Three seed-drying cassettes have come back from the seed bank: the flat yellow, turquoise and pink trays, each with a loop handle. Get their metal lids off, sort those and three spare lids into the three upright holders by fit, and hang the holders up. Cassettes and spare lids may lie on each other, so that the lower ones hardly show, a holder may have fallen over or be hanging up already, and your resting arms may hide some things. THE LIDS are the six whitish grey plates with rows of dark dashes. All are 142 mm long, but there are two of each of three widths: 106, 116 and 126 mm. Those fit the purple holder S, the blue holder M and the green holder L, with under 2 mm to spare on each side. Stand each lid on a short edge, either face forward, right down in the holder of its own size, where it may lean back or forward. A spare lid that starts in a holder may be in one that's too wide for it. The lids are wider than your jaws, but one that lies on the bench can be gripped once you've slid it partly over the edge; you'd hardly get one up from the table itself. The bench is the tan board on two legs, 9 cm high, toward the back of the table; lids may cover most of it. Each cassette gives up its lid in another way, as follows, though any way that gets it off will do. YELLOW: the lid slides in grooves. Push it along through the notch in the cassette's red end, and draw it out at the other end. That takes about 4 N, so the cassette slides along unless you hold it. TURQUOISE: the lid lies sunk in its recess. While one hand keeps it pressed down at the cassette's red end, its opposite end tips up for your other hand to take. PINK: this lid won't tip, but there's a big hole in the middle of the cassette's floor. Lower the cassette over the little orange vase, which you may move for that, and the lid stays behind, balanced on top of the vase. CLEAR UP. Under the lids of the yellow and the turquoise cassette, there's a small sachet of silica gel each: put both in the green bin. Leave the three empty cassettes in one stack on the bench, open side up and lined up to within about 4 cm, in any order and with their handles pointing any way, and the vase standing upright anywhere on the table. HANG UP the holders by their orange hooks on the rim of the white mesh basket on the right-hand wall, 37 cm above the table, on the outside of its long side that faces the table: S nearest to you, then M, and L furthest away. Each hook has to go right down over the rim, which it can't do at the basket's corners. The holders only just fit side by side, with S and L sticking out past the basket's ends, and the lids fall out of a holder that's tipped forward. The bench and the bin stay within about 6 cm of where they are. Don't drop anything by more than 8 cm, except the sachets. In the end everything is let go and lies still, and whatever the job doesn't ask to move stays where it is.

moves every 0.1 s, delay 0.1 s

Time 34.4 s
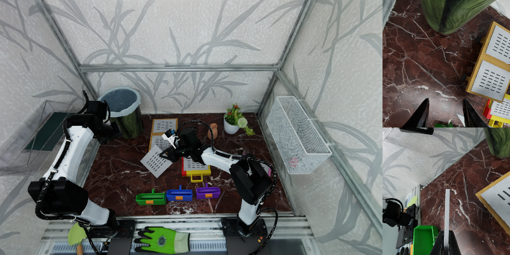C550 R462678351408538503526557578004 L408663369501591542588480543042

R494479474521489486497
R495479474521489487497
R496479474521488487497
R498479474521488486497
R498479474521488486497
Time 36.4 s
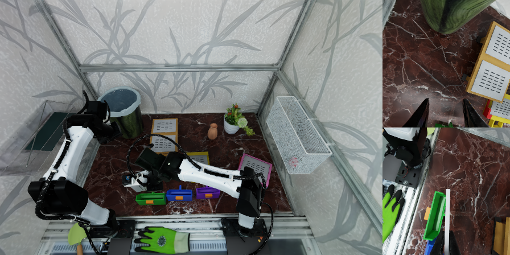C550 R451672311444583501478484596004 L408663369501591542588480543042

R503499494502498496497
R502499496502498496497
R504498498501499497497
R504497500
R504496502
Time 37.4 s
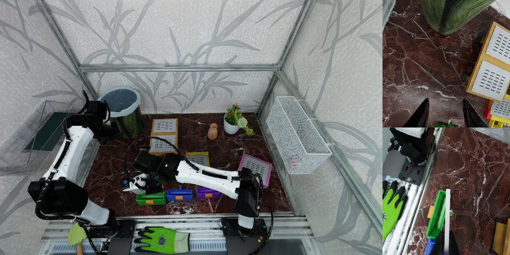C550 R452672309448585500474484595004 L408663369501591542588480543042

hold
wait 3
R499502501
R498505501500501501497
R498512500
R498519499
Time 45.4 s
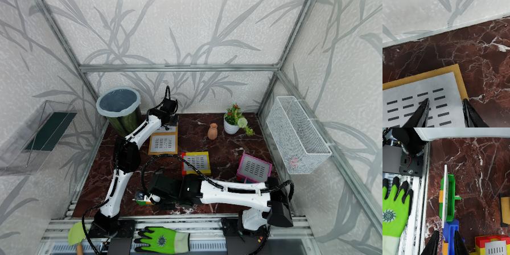C550 R466675300445582517497478597017 L470693423506579562598507482042

R499498501 L509501507504503501500
R499498501 L507499505503502500500
R499498501 L505498505503502500500
R499498501 L505498505503501500500
R499498500 L505498505503501500500
R499498501 L505498505503501500500
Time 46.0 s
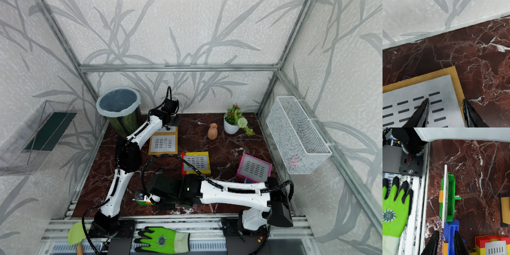C550 R466675300445582517497478597017 L471694424507578562598507480042

R499498501 L505498504
R499498501 L504499502
R499498500 L502499501
R499498500
R499498500
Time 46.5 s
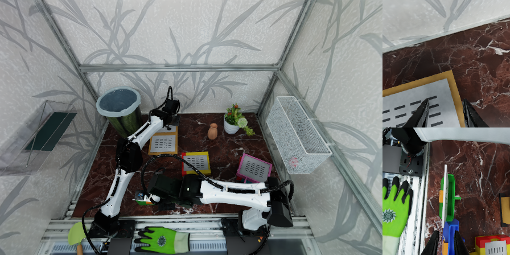C550 R466675300445582517497478597017 L473694425507576564598508480042

hold
L499501499
L499501499
L499501499
L499501499
L499501499
L499501499
L499504499
L499506500
L499512500
L498518500
L498520500
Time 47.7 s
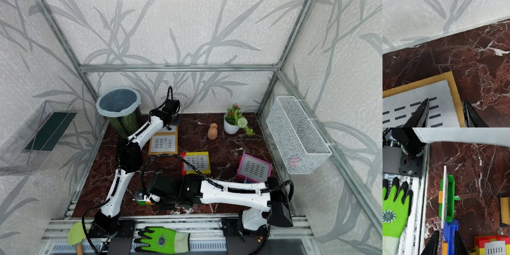C550 R465674300445582517497478597017 L473694425507576564598508480042

L498516501
L498507502
L496504502
L492503498
L488504493499501500500
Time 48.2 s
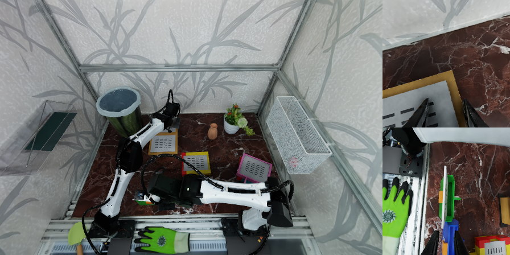C550 R465674300445582517497478597017 L473700426507575565598508480042

L484504490
L479504488496501500500
L475504487495501500500
L473504487495501500500
L472504486496501500500
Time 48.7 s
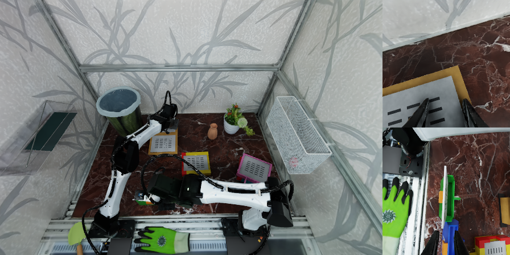C550 R465674300445582517497478597017 L469700424508574567597508479042

L471504486496500500500
L470504486496500501500
L470504487496500501500
L473503488495499501500
L476502488495498501500
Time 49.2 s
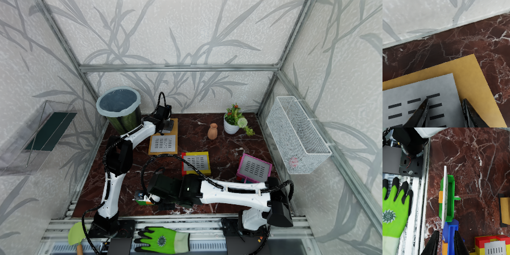C550 R465674300445582517497478597017 L462700421509574567597508478042

L485497490495498501500
L493492491495499501500
L500485491496498496500
L504477492497498492500
L502473491499495483500
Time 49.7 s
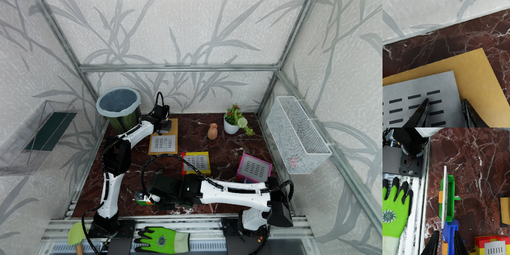C550 R465674300445582517497478597017 L459700420507576565598508479042

L499468488501494476500
L492466483502492472500
L487465483504491469500
L487465484506491468500
L489468483507491467500
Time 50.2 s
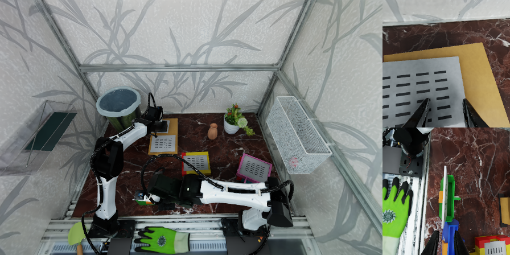C550 R465674300445582517497478597017 L455697413518576563598486489042

L490470483508491467500
L490470483509492467500
L488469484509492467500
L487468484510492467500
L487468484510492467500
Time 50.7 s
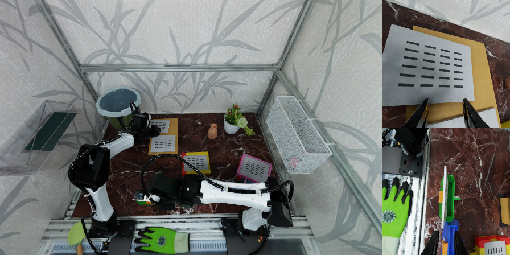C550 R465674300445582517497478597017 L447696403530566568589455503042

L487469484510492468500
L486471485510493468500
L486473485510494468500
L486477486509494468500
L487481487509495468500
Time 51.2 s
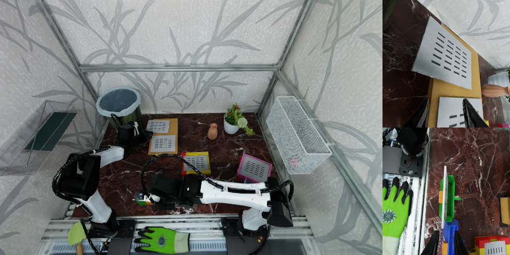C550 R465674300445582517497478597017 L438696395539552576569429514042

L488484491509495468500
L489486493509496468500
L491491499508495468500
L493498501507496469500
L498495501506498477500
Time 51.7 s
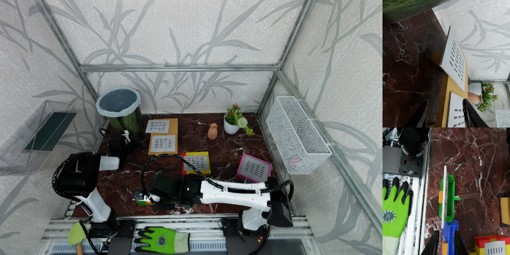C550 R465674300445582517497478597017 L431699392543535583538409519042

L499490504508499480500
L499485507509499483500
L498490507509499485500
L498493505507499487500
L499489506508500489500
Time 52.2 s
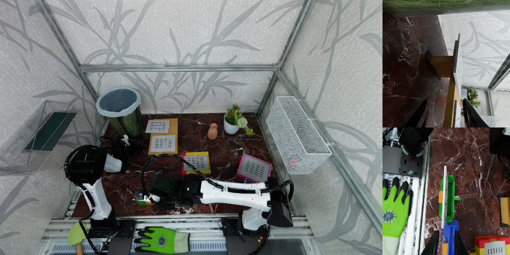C550 R465674300445582517497478597017 L429703394544525586517403519042

L499487507508501491500
L498487508508501492500
L498487509508501493500
L499486507508502494500
L501486504507502496500
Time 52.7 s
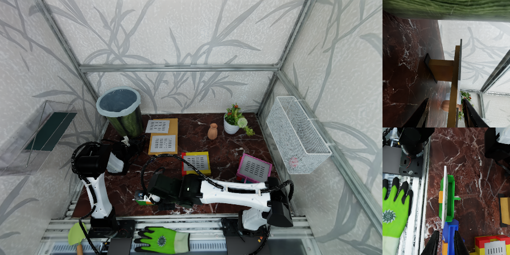C550 R465674300445582517497478597017 L428705396543519588508402517042

L501485502506502497500
L501486502506502498500
L501487501505503498500
L501488501505503498500
L501490501504502498500
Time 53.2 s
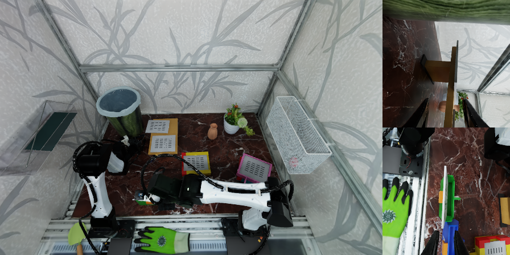C550 R465674300445582517497478597017 L428703397544515589506401514042

L501494500503502499500
L501497500
hold
hold
hold
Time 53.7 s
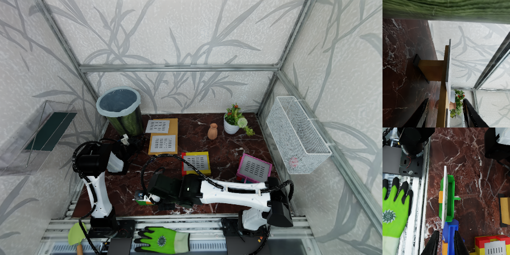C550 R465674300445582517497478597017 L428701397546511588505401510042

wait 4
R508496507500504500500 L497502504498493501500
R516492513500508500500 L493503508496487502500
R527486520500511501500 L495503510494485502500
R537479525500513502500 L499502510493484502500
R543475527501515503500 L502498510493485502500
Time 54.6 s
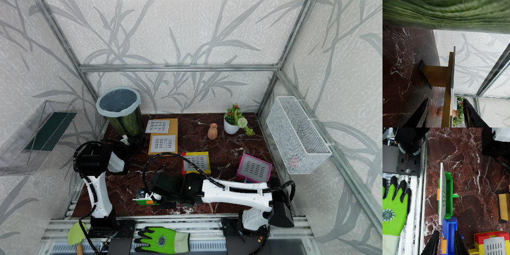C550 R468673303445581519501478597017 L427703399538515591505401515042

R535485518500511501500 L500493508496488502500
R535492516499511498500 L502491509497491502500
R538495517499511497500 L504492510497494501500
R544491522499513498500 L510493511497497501500
R537490516499511500500 L509492508
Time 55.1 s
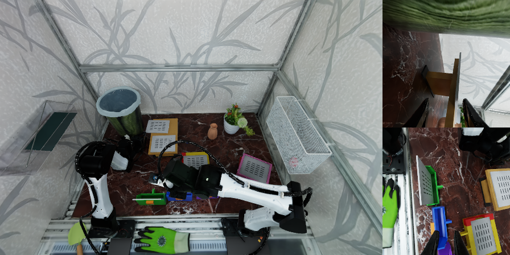C550 R479664311446579528516477596017 L429704402529521593506402521042

R537489515499511500500 L507492510
R538490515499511499500 L506494512
R543488518499513499500 L507494515
R534488513500510500500 L507497511
R534484512500509501500 L507504508
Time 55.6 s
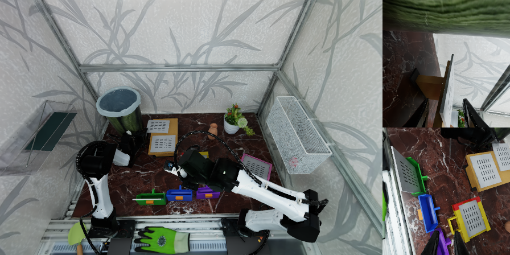C550 R492659319450578537530476592017 L431700408528520594506402519042

R536483513500510502500 L506510507496499501500
R542481517501513502500 L507509510496499501500
R532485510500509502500 L506507508497499500500
R531484508500508502500 L505505504
R534485510500509501500 L504505501
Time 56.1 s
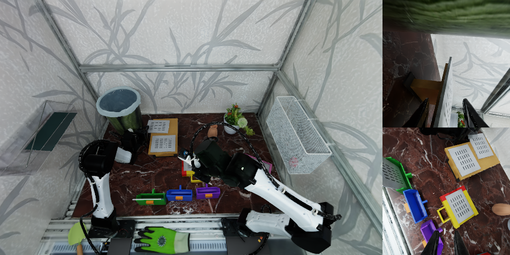C550 R504652325453576545544476586017 L432701412528520594506402519042

R538484512500511501500 L504505501
R531486507501508501500 L504505501
R526488504501507502500 L504504501498500501470
R523491503500506501500 L504503500498500501470
R522492504500507501500 L504503499498500501484
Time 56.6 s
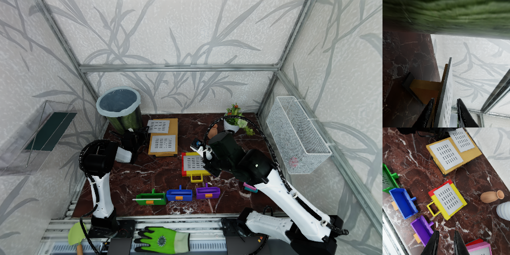C550 R515647331459575553556475579017 L433701412528520594506402520020

R519491503500505502500 L504502500
R516493501500504502500 L504501500
R512495499 L504500500
R506496497 L504496500
R504497497 L504493500
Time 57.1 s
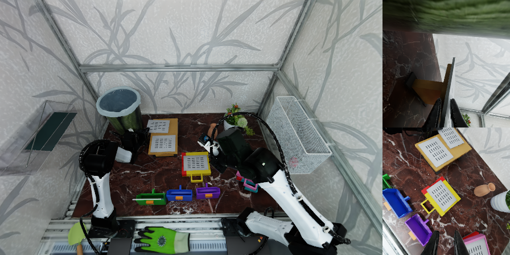C550 R521644333462574556562475575017 L433702412528522593506402521012

R503498497 L503489501
R503498497 L501488501
R503498497 L500484501
R503498498 L500482501
R502499498 L500482500
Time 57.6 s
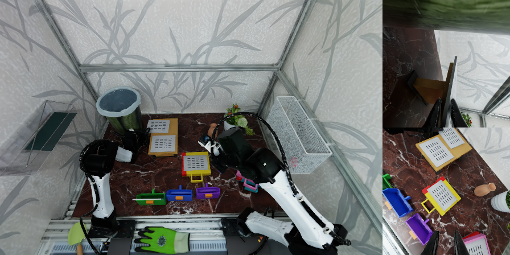C550 R521644333462574555562476575017 L434702412529524593506403523012

L500482501
L500483501503499500488
L500482501503499500488
L500493498499499501495
L500509495495499502500
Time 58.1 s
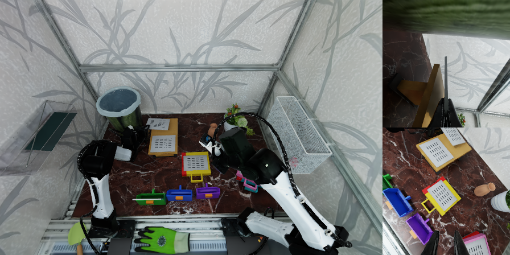C550 R522644332461574556562476575017 L434696414529519594505402518004

L500503496
L500503496
L500503496
L500504496
L500504497
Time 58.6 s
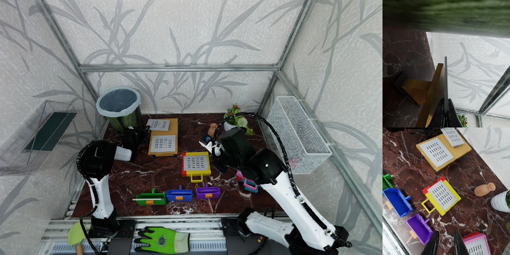C550 R522644332461574556562476575017 L434697413528521594505402520004

L500504498
L500504499
L500504499
L500504499
L500504499
L500504499
L500504499
L500504499
L500504499
L500504499
L500499498
L500495498
L502484494500502502497
L504473492502504503497
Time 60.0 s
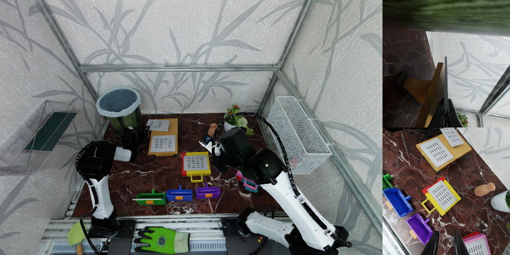C550 R522644332461574556562476575017 L434696412527522594506402521004

L511467485508508505497
L518461480514512507497
L527458476519515508497
L534455474522517509497
L530457482521514506497
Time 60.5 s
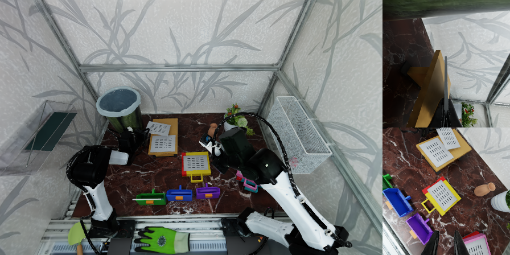C550 R522644332461574556562476575017 L437693403533523591519403518004

L531455482522515506497
L532452481524515506497
L527453484522513504497
L531451482523515504497
L532450479524515505497
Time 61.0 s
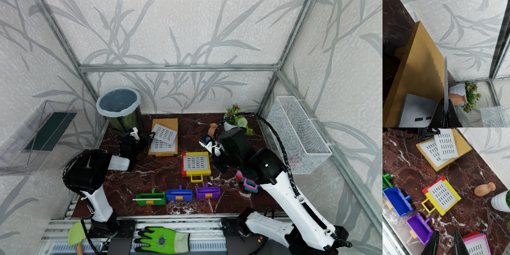C550 R522644332461574555562476575017 L447690394547519586533406503004

L525449485523512503497
L527447482525513503497
L528445480527514504497
L523448484524511501497
L526448481525513502496
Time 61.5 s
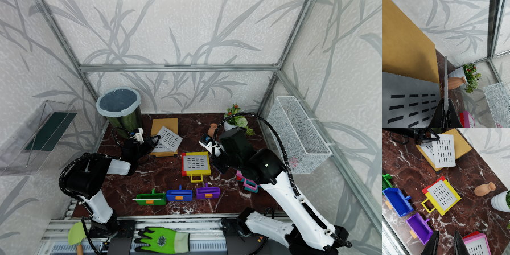C550 R522644332461574555562476575017 L456687386559516579543411486004

L528448480526514503496
L532448474528516504496
L535447470529518505496
L534449469530518505496
L533451469530518505496
